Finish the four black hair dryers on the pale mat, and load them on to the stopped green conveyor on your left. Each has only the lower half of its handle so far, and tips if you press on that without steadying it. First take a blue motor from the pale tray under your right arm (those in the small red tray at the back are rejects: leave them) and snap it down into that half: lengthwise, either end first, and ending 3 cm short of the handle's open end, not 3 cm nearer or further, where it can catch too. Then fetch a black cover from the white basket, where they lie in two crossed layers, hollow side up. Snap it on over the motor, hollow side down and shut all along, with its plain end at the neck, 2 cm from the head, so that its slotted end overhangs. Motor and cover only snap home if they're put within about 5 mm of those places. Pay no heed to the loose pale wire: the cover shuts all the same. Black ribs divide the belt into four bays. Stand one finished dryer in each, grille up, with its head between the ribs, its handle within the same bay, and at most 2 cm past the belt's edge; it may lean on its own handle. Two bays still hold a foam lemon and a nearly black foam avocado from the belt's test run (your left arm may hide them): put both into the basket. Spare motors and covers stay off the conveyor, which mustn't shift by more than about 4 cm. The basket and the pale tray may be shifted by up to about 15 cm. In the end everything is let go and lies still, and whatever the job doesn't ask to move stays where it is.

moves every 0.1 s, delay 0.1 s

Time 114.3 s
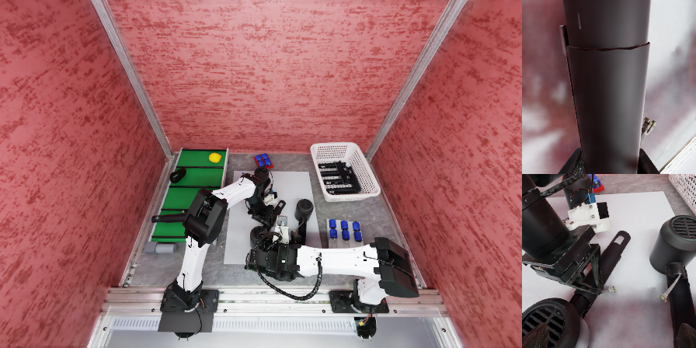C551 R520684331509552585600496492090 L509713351540587472574451455035

R502493503 L489470499499493503465
R501494502 L478463497499487506465
R500495501 L462451506500475507490
R500496500 L448446516500464508490
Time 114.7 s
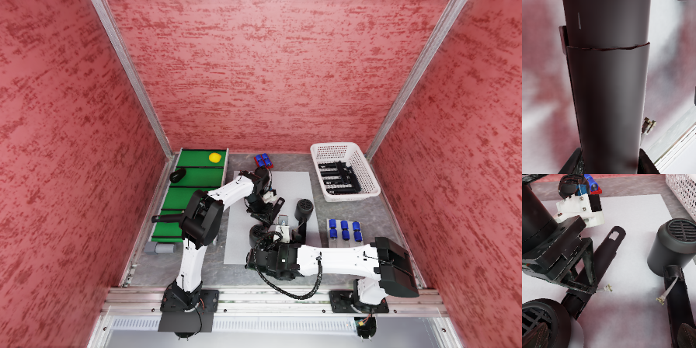C551 R521683331510551586600496491090 L506704351541588476578452459035

R499497500 L443442532502457507490
L445442541503454506490
L446445544502453505490
L447445546503452503490
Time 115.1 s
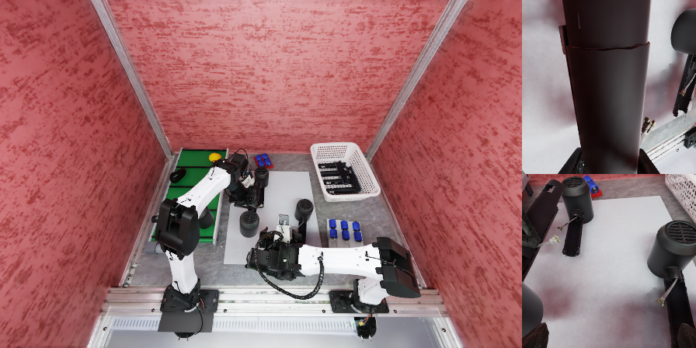C551 R521682331509550586600497491090 L488685362543590500590457494035

R499500500 L441448543503449501490
R500501500 L435450539503447500490
L430454539505445498490
L427456541507444496490
